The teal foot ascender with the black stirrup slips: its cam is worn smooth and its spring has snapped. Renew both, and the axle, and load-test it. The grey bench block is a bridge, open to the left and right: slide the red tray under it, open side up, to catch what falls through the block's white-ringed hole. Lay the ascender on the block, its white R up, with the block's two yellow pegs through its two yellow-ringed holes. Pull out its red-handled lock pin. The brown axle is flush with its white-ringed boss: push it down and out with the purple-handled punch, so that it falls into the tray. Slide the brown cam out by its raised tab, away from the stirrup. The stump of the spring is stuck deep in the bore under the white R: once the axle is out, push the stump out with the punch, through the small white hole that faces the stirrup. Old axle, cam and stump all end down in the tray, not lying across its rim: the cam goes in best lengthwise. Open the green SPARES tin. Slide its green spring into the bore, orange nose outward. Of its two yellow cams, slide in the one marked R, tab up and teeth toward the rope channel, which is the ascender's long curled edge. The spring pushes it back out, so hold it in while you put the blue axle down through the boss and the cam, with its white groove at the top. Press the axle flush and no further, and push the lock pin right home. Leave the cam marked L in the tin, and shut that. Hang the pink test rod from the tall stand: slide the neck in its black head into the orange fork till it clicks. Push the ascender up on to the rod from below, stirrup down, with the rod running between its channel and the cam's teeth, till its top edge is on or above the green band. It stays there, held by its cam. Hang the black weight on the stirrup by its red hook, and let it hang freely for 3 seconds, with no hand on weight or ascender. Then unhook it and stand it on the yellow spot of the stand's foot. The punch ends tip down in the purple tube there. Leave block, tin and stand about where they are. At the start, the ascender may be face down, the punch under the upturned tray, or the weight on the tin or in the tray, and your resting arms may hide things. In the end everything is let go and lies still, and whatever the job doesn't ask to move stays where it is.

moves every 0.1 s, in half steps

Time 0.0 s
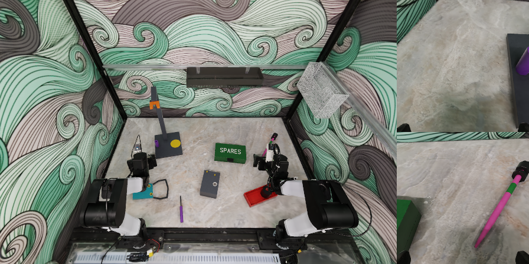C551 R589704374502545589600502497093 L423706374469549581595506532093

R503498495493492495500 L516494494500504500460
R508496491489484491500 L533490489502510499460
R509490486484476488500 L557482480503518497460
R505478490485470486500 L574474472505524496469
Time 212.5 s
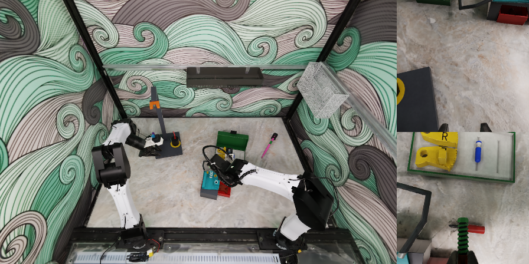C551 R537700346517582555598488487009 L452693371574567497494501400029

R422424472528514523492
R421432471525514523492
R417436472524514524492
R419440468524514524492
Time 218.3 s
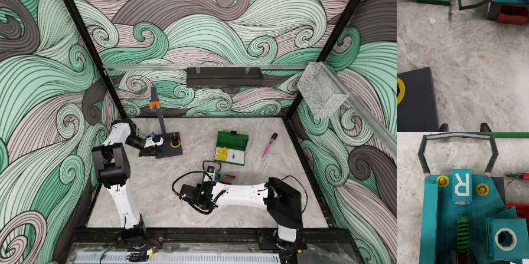C551 R514705331515577563598498479009 L452693371574567497494502400029

R503502516500496503492
R499502511
R498502507
R494502505
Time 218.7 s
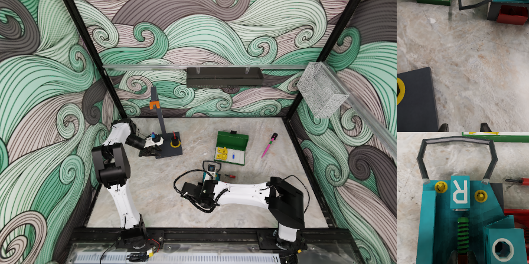C551 R515705333514576563598498480009 L452693371574567497494502400029

R495504504
R495504504
R497504503
R497502503
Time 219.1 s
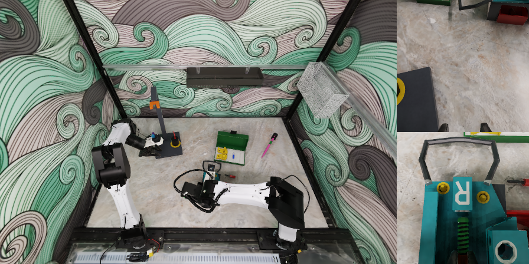C551 R515705333513576563598499480009 L452693371574567497494502400029

hold
hold
hold
hold
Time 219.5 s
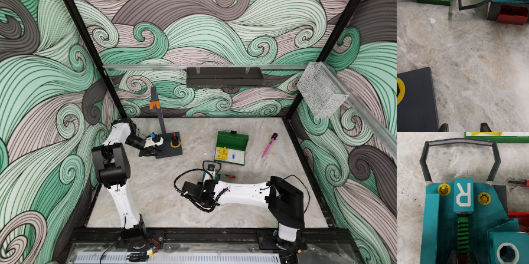C551 R514705333513576563598500480009 L452693371574567497494502400029

hold
R502504499
R502504499
R500504500
R498504501
hold
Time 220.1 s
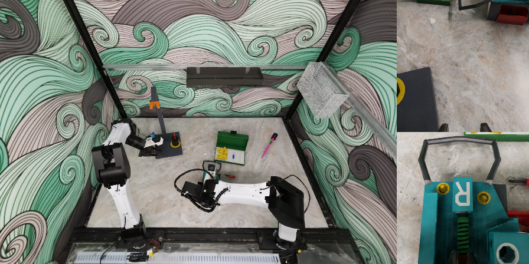C551 R514706333513577563598500480009 L452693371574567497494502400029

hold
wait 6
R501502502
R502502506
R504502510
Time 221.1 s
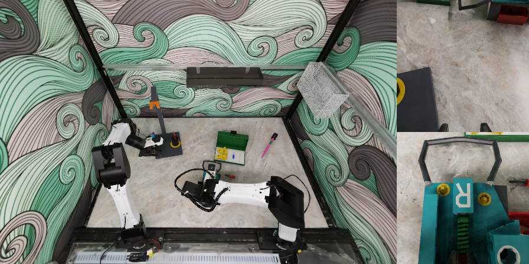C551 R515706334513577563598500480009 L452693371574567497494502400029

R503502513
R502500514
R502500517
R503500519
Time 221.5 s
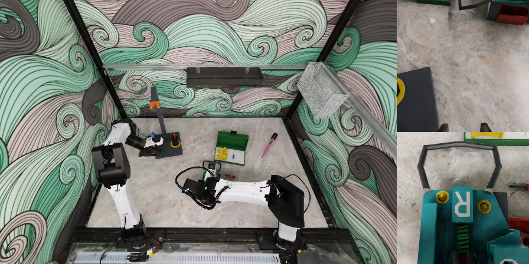C551 R515706336513577563598500480009 L452693371574567497494502400029

R504500520
R503500519
R503500519
R505500517
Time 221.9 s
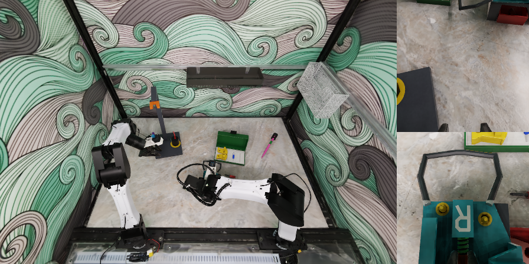C551 R516706339513577563598500480009 L452693371574567497494502400029

R502500511
R501500504
hold
hold
